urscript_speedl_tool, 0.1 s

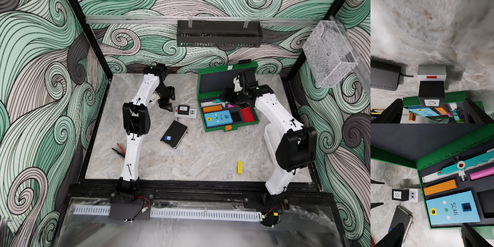R 194 772 584, -36 80 47, 89 45 -8, 72. L -81 876 635, 37 93 -6, 13 1 99, 74. Camera 956, -1 86 51, 100 1 0

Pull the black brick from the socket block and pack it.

speedl(in_tool([-0.016, -0.042, 0.044, 0.24, -0.01, -0.64]), a=5) # right
rq_move(59) # right
speedl(in_tool([0.000, 0.000, 0.000, 0.00, 0.00, 0.00]), a=5) # left
rq_move(49) # left
